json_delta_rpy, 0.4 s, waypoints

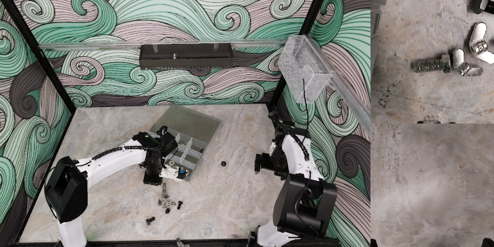R 247 -387 118, -1 1 -100, -30 -95 0, 93. L 246 51 92, 0 1 -100, -99 10 0, 25. Camera -131 -66 881, 65 0 -76, -2 -100 -2

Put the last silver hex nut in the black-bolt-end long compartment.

{"right": {"position": {"x": 0.1, "y": 0.1, "z": 0.1}}, "left": {"position": {"x": 39.8, "y": -34.9, "z": 8.0}, "rotation": {"roll": -3.2, "pitch": -1.0, "yaw": 24.0}, "grip": 0.00}}
